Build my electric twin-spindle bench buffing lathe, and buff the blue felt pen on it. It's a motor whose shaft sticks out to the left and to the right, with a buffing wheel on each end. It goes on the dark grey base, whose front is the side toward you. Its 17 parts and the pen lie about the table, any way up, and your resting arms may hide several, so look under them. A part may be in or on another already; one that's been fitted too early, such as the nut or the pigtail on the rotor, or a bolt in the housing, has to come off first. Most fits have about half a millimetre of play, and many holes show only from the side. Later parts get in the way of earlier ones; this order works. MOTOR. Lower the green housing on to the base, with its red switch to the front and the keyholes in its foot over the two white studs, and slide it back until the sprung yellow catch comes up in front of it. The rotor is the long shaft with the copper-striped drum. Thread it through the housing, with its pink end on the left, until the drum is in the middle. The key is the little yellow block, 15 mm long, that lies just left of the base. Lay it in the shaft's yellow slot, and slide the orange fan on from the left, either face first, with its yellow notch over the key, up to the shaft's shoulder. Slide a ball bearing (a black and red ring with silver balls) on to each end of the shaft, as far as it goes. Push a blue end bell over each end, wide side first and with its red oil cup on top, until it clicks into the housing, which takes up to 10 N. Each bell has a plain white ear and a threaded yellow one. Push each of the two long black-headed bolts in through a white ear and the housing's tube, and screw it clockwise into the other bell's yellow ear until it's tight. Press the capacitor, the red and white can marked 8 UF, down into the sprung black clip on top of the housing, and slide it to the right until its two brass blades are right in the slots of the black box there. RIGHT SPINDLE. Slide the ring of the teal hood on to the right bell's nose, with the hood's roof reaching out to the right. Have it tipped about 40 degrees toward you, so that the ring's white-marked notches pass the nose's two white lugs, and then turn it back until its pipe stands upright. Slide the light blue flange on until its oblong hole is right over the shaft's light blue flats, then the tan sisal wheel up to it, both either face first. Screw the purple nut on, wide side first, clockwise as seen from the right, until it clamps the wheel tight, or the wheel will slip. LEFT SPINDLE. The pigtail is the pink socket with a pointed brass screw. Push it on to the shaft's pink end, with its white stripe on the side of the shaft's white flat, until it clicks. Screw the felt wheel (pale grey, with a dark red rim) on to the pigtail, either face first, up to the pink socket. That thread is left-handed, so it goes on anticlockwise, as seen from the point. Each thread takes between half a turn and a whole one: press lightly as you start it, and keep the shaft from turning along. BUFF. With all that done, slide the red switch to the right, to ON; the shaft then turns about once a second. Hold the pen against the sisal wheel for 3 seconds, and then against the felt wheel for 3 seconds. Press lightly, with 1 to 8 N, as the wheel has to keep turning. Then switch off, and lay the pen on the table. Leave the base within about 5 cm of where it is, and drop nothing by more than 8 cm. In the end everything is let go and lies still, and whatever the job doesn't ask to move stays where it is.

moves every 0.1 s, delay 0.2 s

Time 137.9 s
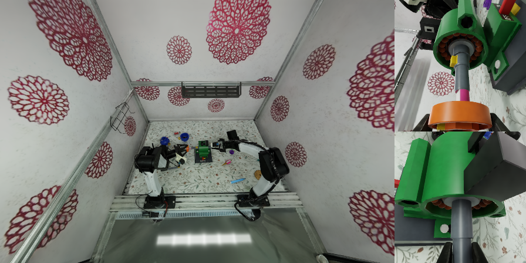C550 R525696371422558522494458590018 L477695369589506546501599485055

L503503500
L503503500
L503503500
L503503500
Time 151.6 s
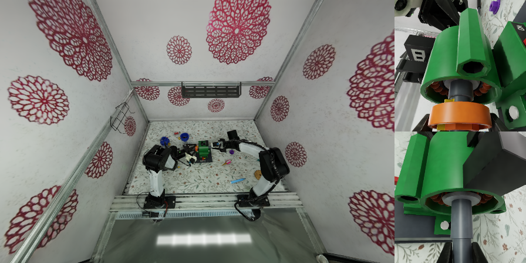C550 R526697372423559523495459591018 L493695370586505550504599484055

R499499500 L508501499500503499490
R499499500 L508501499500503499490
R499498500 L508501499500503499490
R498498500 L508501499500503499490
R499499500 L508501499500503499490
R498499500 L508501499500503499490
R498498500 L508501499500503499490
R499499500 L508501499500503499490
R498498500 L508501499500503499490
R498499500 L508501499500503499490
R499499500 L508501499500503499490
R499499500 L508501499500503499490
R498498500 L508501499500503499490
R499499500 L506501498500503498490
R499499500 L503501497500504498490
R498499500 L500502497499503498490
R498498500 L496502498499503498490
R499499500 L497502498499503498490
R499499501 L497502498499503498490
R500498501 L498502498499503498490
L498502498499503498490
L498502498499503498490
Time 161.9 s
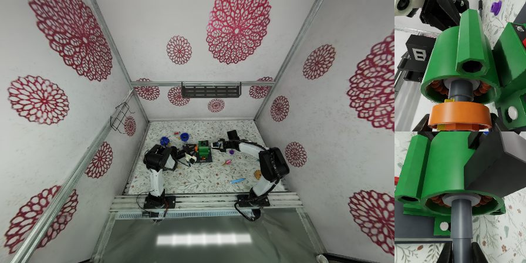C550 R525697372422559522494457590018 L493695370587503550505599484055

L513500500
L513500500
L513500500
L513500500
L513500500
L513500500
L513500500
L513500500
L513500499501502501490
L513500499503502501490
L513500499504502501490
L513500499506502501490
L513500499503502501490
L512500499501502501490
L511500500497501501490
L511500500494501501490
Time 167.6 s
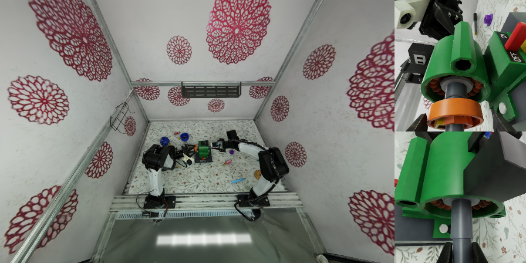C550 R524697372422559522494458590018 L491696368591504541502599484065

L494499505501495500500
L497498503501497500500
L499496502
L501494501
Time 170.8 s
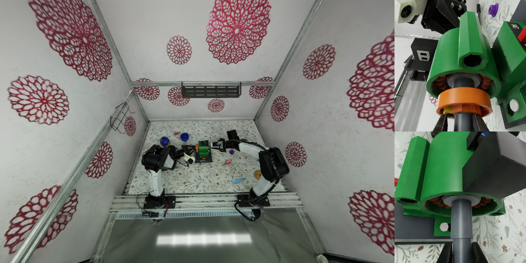C550 R525696372422559522494459591018 L492694370589503546502599488025

L502506503497499500500
L502506503497499500500
L502506503497499500500
L502506502
L502506502
L501505501
L500504500
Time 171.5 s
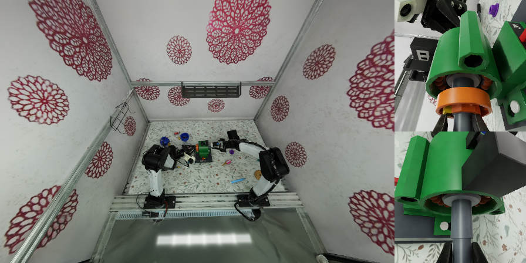C550 R525696372422559522495459591018 L492694370588504547503599487025

L501504499
L501504499
L501504499
L500504499
L500504499
L500502498
L500500497
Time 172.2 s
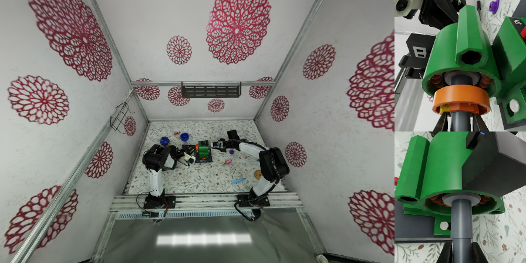C550 R525696372422559522494459591018 L492696371587504548503599486025

L501499497
L500498497
L500498497
L500499497
L500499497
L500499497
L490500494501502500531
L479501491501503501531
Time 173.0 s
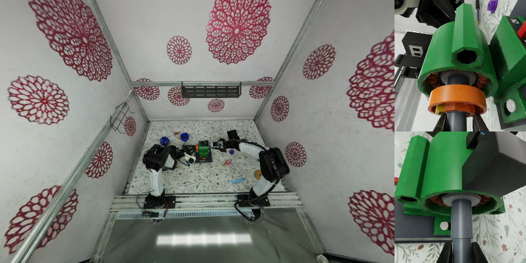C550 R525696372422559522494458591018 L492696371587505548503599486025

L463504488498500502517
L452505489497494503500
R503502500 L455506491492489506500
R502502500 L464509493487486509500
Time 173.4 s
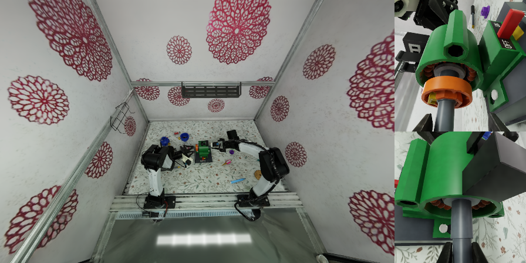C550 R525696372422558522494457590018 L484699367588508547501598481055

R502502500 L473507494481483515500
R502502500 L475509493476479520500
R502502500 L473513493473476526500
R502502500 L471521492470475531500
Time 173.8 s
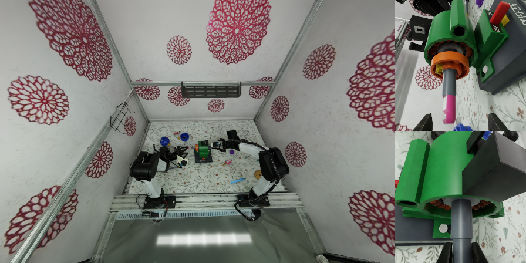C550 R525696372422558522494457590018 L476694364581521555495596471055

R501502499 L469528494469476536500
R501502499 L465530493470478540500
R500502499 L463531490472481544500
R500502499 L462528488475483546500
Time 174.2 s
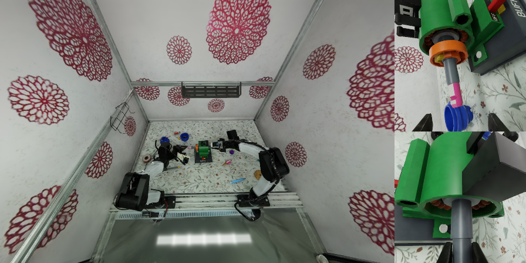C550 R525696372422558522494457590018 L473693363561553559478583449055

R500502499 L462524489479487547500
L461524490482490549500
R501502500 L460524491484493549500
L461521492487496550500
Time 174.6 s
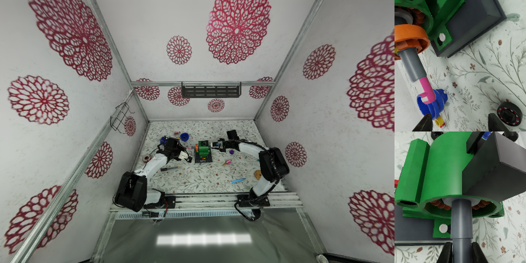C550 R525696372422558522494458590018 L469698360529583548455556431055

L465519494489499548500
L469518495490502546500
L473514497492503538500
L477511498494503531500
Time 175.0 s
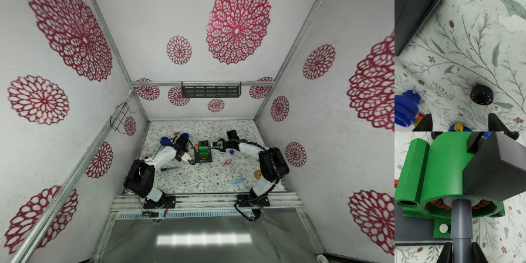C550 R525696372422559522494458591018 L465706358493594534436522426055

L479503500497501522500
L482498502500500515500
L484495503501499511500
L485495503501499509500
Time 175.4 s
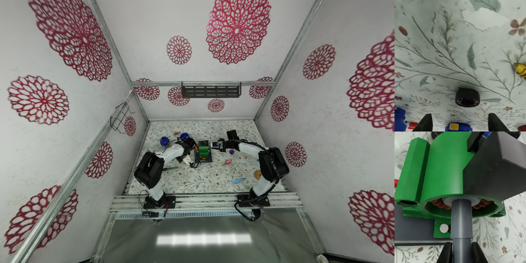C550 R525696372422559522494458591018 L463710356476593528431504428055

L487496503501499508500
L488496504501499507500
L490497503501499506500
L492499502501500504500
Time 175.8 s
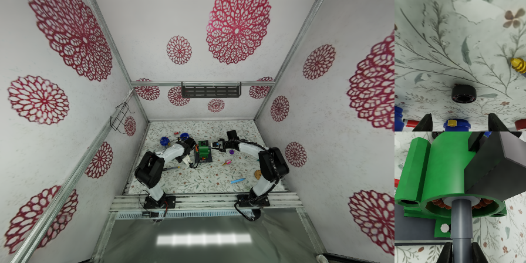C550 R525697371422559522494459591018 L462709356473592529431502428055

L495500501
L497500500
hold
hold
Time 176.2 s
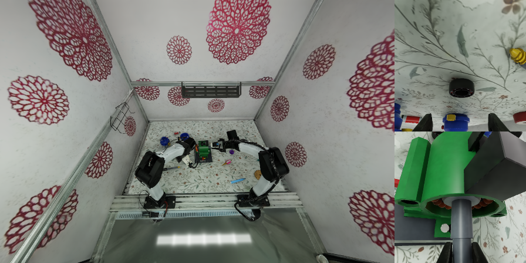C550 R525697371422559522494459591018 L460708357469590530430500428055

hold
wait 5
L497510505
L495518511501501499500
L493525513
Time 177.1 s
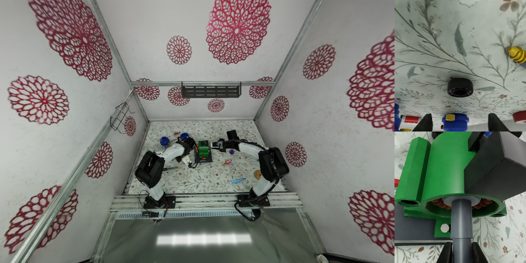C550 R525697371422559522494458591018 L460709357469590530431500428055

L493530513500500499500
L497525511
L499519510
L502511507
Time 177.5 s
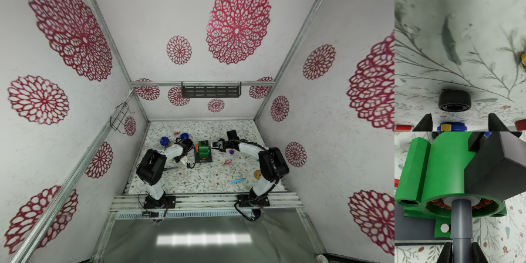C550 R525697371422559522494458591018 L455717359468590528432498427055

L504507505
L505505503
L504505502
L504505501
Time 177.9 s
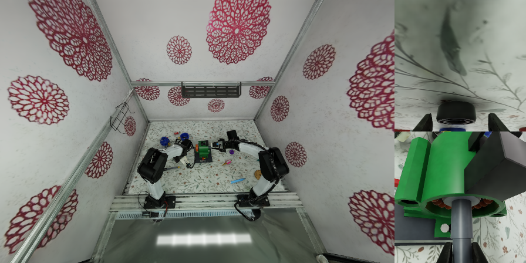C550 R525697371422559522494458591018 L455718361468590530431500427055

L503505500
L503504500
L502502500
hold
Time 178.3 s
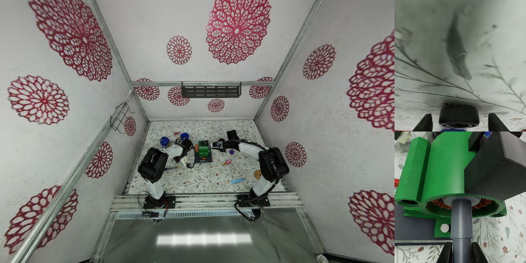C550 R525697371422559522494458591018 L455719361469590530431500428055

hold
hold
hold
L500500499500500501460
L500500499500500501460
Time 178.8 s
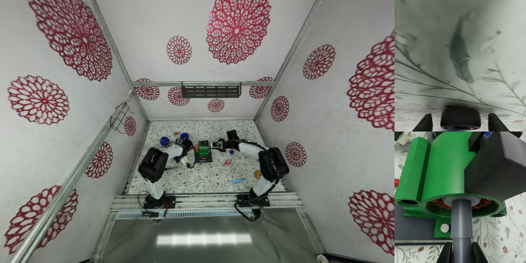C550 R525697371422559522494458591018 L456719361470591530431501428055

L500500500500500501464
L499500500500500501464
L499500500500500501464
hold
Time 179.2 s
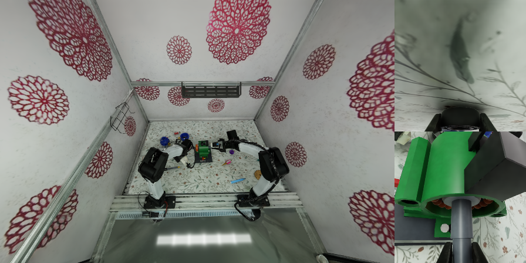C550 R525697371422559522494458591018 L456719361470591530431501428037

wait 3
L501490497498499498490
L503480494496499495490
L508476494494497488490
L515473496493496481490
L517471501493491473490
L518472502491488467490
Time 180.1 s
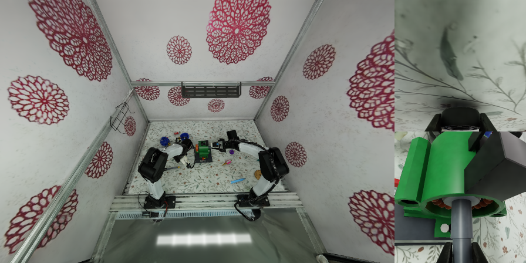C550 R525697371422559522494458591018 L457717359474594523432499427037

L519473502489486463490
L520472502488486460490
L523471502487486458490
L524471502487486457490
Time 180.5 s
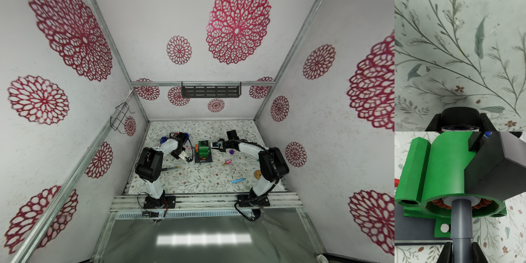C550 R525697371422559522494458591018 L458712362499599512445510417037

L525473502486486457490
L526475501485487456490
L525473502485487455490
L525469504486486455490
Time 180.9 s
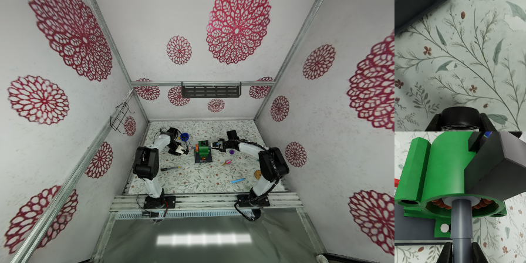C550 R525697371422559522494458591018 L460707364533594504464516408037

L524466506487485455490
L523464508487485455490
L520465509488485456490
L517467510488485458490
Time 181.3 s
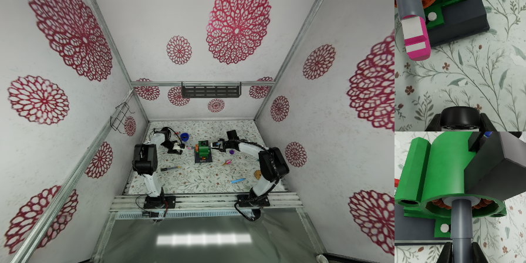C550 R525697371422559522494458591018 L463704365565576500486512402037

L515470510490486464490
L515475509491488469490
L522479504494493477490
L529481501498497482490
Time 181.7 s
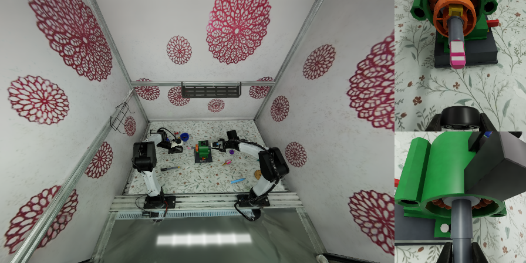C550 R525697371422559522494458591018 L466701368583555504503503400037

L524482500500499486490
L518481500502500488490
L509478504503499490490
L505478503503499491490
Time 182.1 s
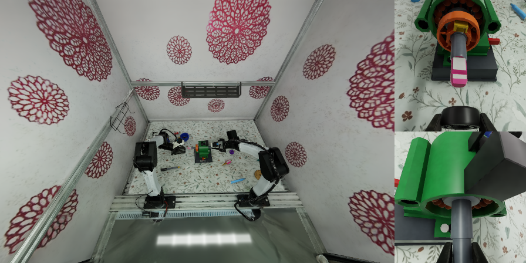C550 R525697371422559522494458591018 L472702367587549503505497400037

L505479502503499491490
L505479501503500491490
L504480501503500492490
L503483500503500494490
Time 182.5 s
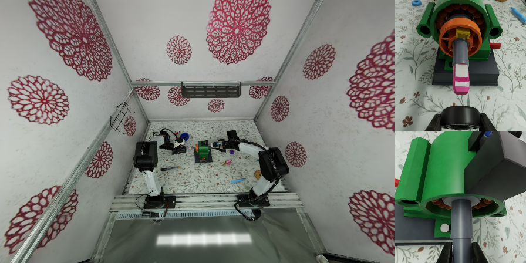C550 R525697371422559522494458591018 L472700367589546504505497400037

L502488500502500496490
L501493500
hold
hold
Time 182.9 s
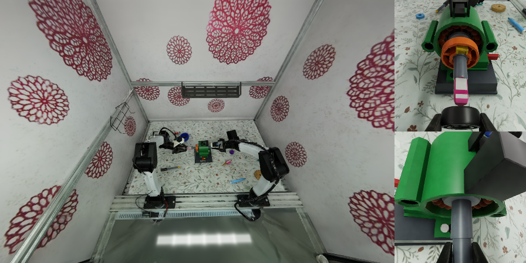C550 R525697371422559522494458591018 L473696368591541505505500400037

L499502500
L499502500
L499502500
L500502500
L500502500
L500502500
L500502500
L500502500
L504502500499499501490
L509503501499498502490
L512503500
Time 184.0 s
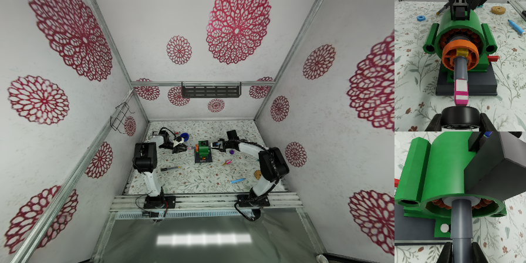C550 R525697371422559522494458591018 L473696368591541505506499400037

L514500501
L514498502503500502490
L514498501503501502490
L510500500503500502490
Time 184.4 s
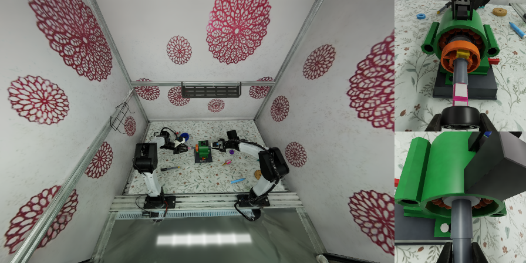C550 R525697371422559522494458591018 L476696368591540505507497400037

L505501501502500502490
L502501501502500502490
L502501501502500502490
L502501501502500502490
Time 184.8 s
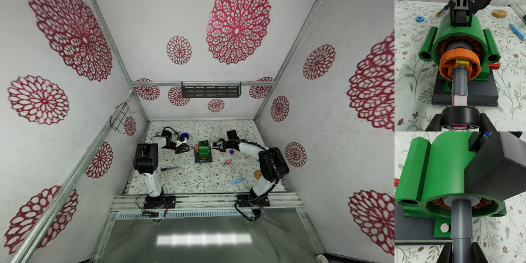C550 R525697371422559522494458591018 L478696367591540505507497400037

L502501501503500502490
L501501501503500502490
L500501500502500502490
hold
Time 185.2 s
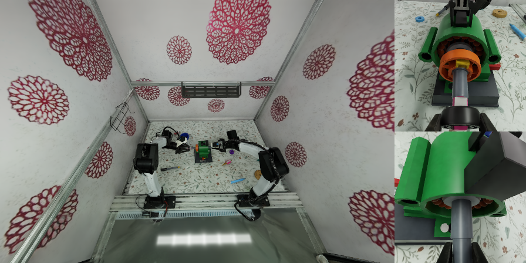C550 R525697371422559522494458591018 L479696368591540505507498400037

hold
hold
hold
hold
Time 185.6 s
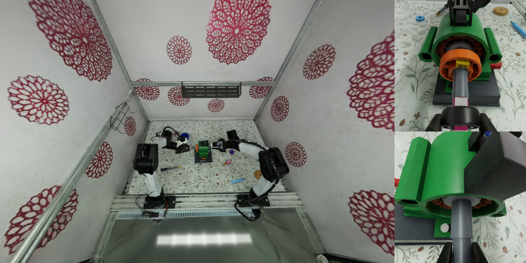C550 R525697371422559522494458591018 L479696368591541506507499400037

L506499502499499500490
L513498503498498499490
L520498503
L523498503
L523498504
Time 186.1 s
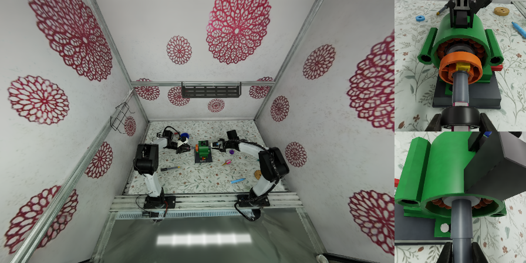C550 R525697371422559522494458591018 L482696368591542506507498400037

L524499503499500499490
L519499502499501499490
L516499500
L510499500
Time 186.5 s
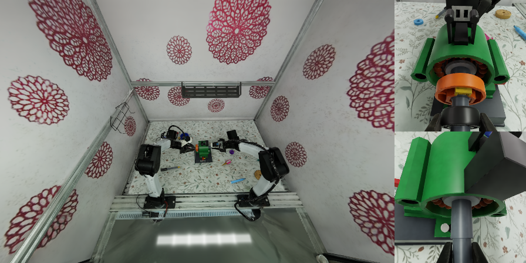C550 R525697371422559522494459591018 L489696368591542506507499400037

L506500500
L504499500
L504499500
L504499500
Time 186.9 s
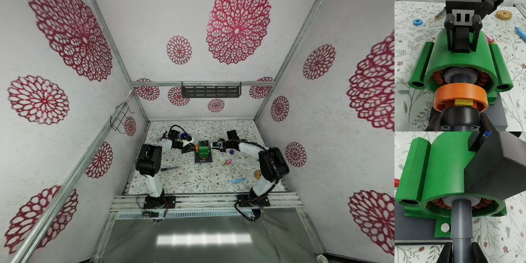C550 R525697371422559522494459591018 L490696369591542506508498400037

L504499500
L504499500
L503499500
L503499500
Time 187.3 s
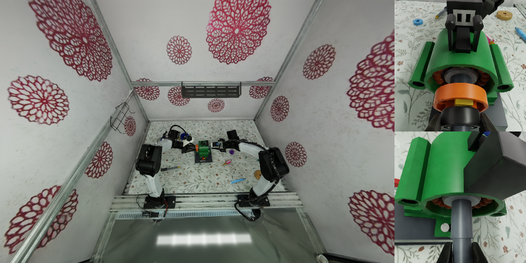C550 R525697371422559522494459591018 L490696369591542506508497400037

L503499500
L503499500
L503500499
L502500499
L502500499
L502500499
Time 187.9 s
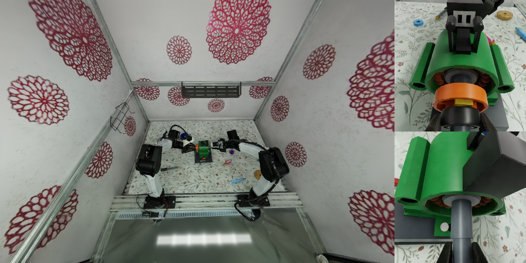C550 R525697372422559522494459591018 L491696369591542506508498400037

L502500499
L502500499
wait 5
L501500499501501499535
L501500499501501499535
L501500499500501500530
L493503503499498502500
L490504504498496502500
L490503504498496502500
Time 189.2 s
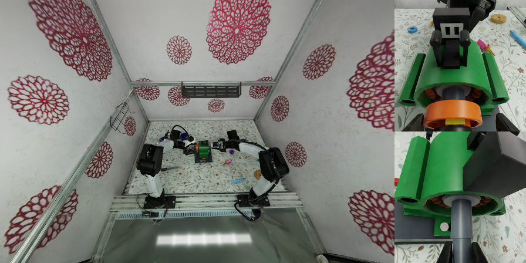C550 R525697372422559522494459591018 L494695367592539503503500400071

L493503502498497502500
L496504499499499502500
L498504496
L489504496
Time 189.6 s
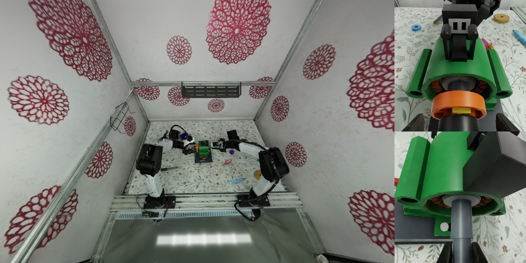C550 R525697372422559522494458591018 L492695368592540505505499400071

L479503495499500503500
L467497499496497503500
L462489501494495503500
L468486504489491503500
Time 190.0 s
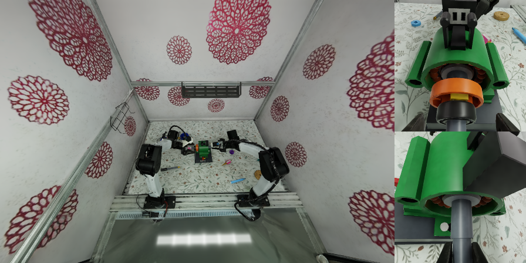C550 R525697372422559522494458591018 L487697367591542505508495400071

L476488504484489503500
L481492503477485504500
L481494506472481506500
L477495510469477508500
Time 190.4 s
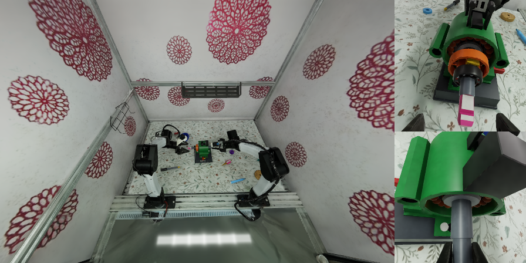C550 R525697372422559522494458591018 L477695369589544508518481404071

L475496513467475509500
L474496513466473509500
L473498513465472509500
L473501512464471508500
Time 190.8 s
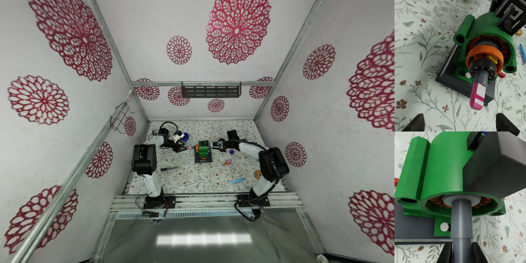C550 R525697372422559522494459591018 L471694372585551513540454421071

L473503512464470508500
L473506512464469507500
L472507511465468507500
L472506511466467507500
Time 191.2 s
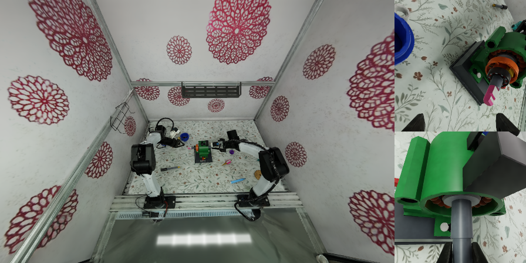C550 R525697372422559522494459591018 L463694376578560516560435454071

L471505511467466507500
L472505512467466507500
L471505512467465506500
L471506512468464506500
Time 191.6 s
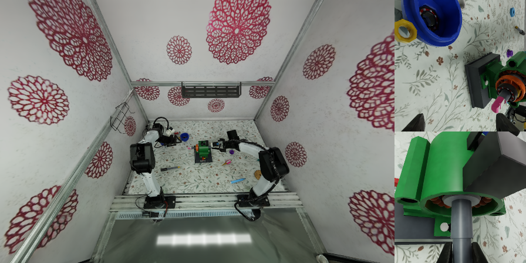C550 R525697372422559522494459591018 L456694380570568519570429496071

L470506510469463506500
L470505510470462506500
L470504510471461506500
L470504510472461506500
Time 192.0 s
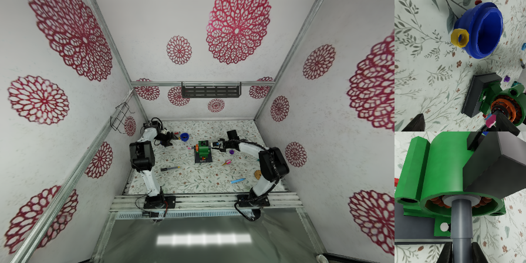C550 R525697372422559522494459591018 L449695384562576520565436540071

L470505509473460506500
L469505509473460506500
L469505508473459506500
L468504509474459506500
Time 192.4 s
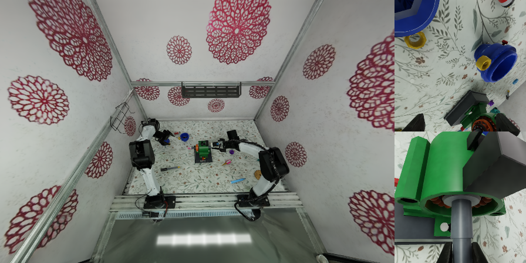C550 R525697372422559522494459591018 L441696387553582521546452575071

L468504507475458506500
L469505506476457507500
L469505505477456507500
L469505504478456507500
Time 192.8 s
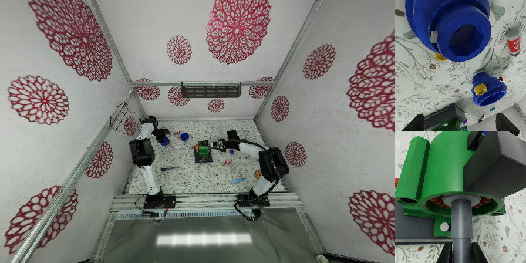C550 R525697372422559522494459591018 L434696392543588520513471595071

L468504503478456507500
L469504504480458507500
L470503504481460506500
L474503503484468506500
